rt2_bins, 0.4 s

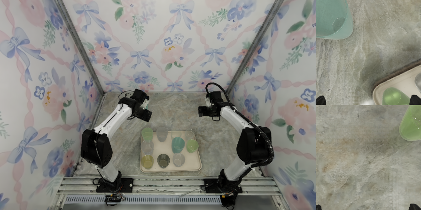R 426 -275 127, 49 0 -87, 1 -100 1, 91. L 373 162 167, 38 -15 -91, -41 -91 -1, 92. Camera -123 58 873, 64 1 -77, 1 -100 0

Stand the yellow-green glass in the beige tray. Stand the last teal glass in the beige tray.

0 162 96 126 128 127 114 1 161 137 125 125 119 140 1
